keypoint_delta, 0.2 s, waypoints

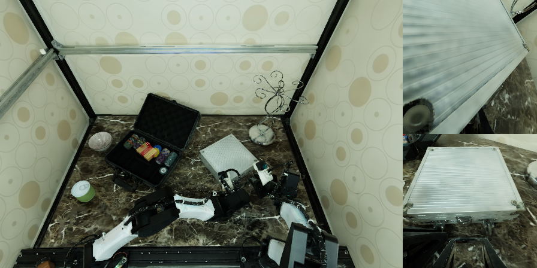R 234 809 418, -44 55 71, 85 -1 53, 33. L 172 874 407, 40 52 76, 80 -60 -1, 16. Camera 892, 1 77 64, 100 -1 0

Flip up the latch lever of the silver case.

R492509501492497495500499501 L499477498482504508506484508
